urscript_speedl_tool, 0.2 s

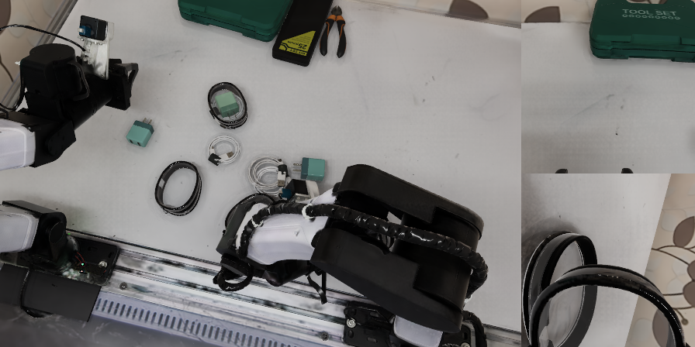R 162 633 196, 79 45 42, 40 -89 22, 71. L -254 577 492, 27 42 86, 95 -1 -30, 27. Camera 698, 0 90 43, 100 0 0

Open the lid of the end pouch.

speedl(in_tool([-0.001, -0.002, 0.000, 0.00, 0.00, 0.00]), a=5) # right
rq_move(78) # right
speedl(in_tool([0.000, 0.000, 0.000, 0.00, 0.00, 0.00]), a=5) # left
rq_move(179) # left
